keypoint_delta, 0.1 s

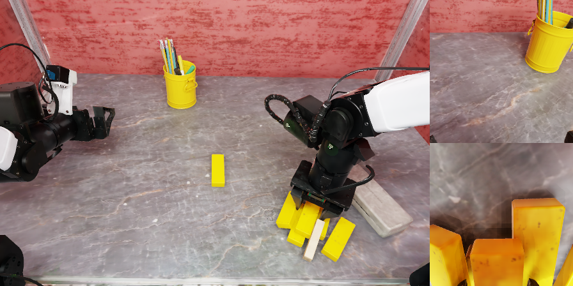R 200 462 308, 0 100 0, 86 0 -52, 39. L -269 378 504, 22 30 93, 97 -11 -20, 90. Camera 495, 2 68 73, 100 -2 0

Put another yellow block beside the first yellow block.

R500500500496500502504500498 L500500500
